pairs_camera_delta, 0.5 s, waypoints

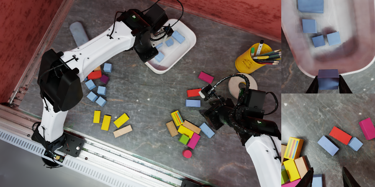R 249 55 700, -29 -17 94, 78 -61 14, 45. L 25 -160 739, 17 9 98, 52 84 -17, 29. Camera 786, 1 -22 -97

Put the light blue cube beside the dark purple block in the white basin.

R: position x=+17 y=+59 z=-3 rotation rx=-0.8 ry=-1.7 rz=-2.9 grip=+1 | L: position x=+29 y=-15 z=-1 rotation rx=+2.4 ry=+2.4 rz=-9.0 grip=-11
